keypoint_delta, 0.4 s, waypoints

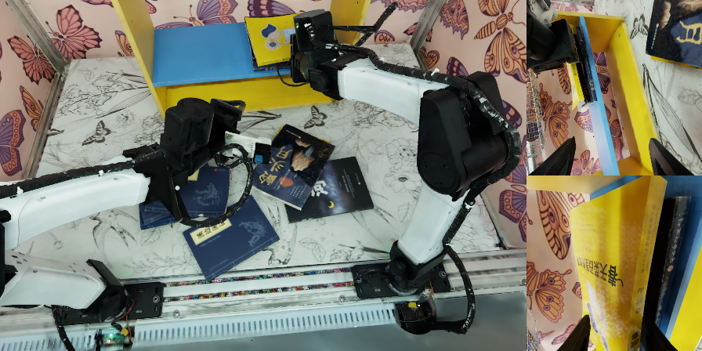R 88 520 634, -9 47 88, 6 88 -46, 46. L -56 533 433, 43 41 80, -19 91 -36, 69. Camera 710, 0 87 49, 100 0 0

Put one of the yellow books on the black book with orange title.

R500511475500486505499497506 L547533427484500512477477515
